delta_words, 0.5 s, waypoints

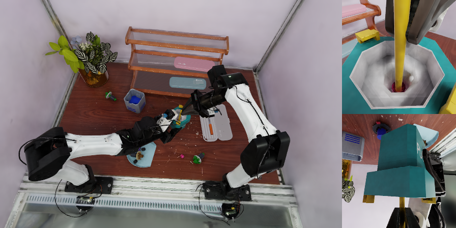R 68 640 389, -77 63 -8, 11 1 -99, 6. L 35 719 376, 76 35 55, 59 1 -81, 58. Camera 883, 2 86 51, 100 -2 0

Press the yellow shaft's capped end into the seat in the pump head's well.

R right 9 down 20 near 1 tipnear 2 cw 1 tipright 6 close 6 L right 8 up 50 away 3 tipaway 4 tipright 8 close 41
